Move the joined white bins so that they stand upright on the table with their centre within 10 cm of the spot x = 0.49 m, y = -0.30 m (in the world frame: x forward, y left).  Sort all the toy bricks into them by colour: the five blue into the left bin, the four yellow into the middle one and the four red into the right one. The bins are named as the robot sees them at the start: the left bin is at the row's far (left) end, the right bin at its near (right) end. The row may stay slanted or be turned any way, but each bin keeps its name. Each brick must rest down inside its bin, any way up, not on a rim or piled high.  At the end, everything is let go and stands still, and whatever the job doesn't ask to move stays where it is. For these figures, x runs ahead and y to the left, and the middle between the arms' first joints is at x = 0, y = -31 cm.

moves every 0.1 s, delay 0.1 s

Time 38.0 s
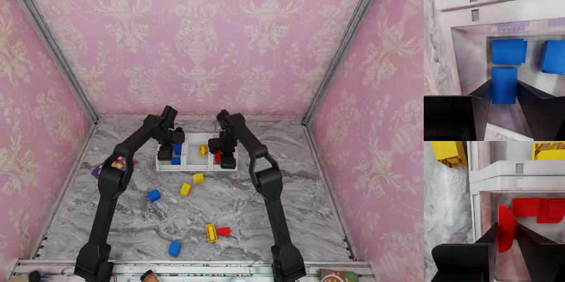C551 R512708394486599499498501600019 L448708415500595532502532405027

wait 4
R500500500500500500528 L499501499501500500528
R500500500501500500528 L499501499501500500528
R500500500500500500525 L501500500500500500526
L501499500500500500505
hold
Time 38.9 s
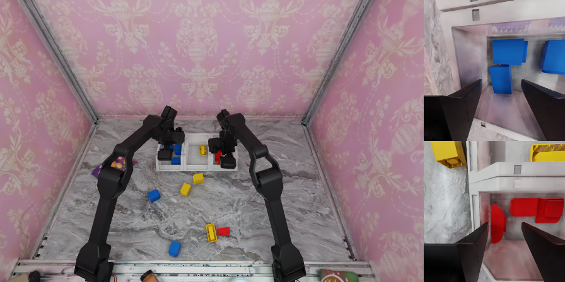C551 R512707395486599500498500600047 L448708415500595532502532405055

hold
hold
hold
R501496499 L500495499
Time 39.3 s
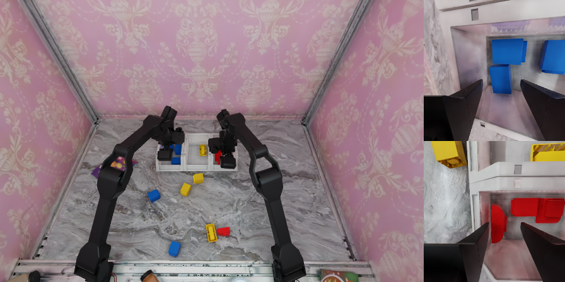C551 R512707395486599500498500600046 L448708415500595532502532405054

R500491498 L500490499
R500481493 L501477495
R501472490 L500468492
R501480474500499500500 L499464483499498499500
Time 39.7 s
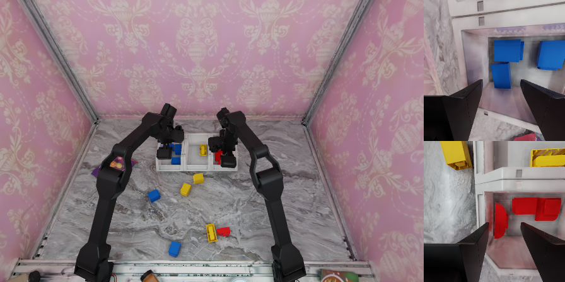C551 R512703393486599499497500600046 L448702414500595532502532405054

R500490461 L498467475497496498500
R500502444500497500500 L495484460494492496500
R499507435500496500500 L493499449492488495500
R500509430500495500500 L492513441491485493500
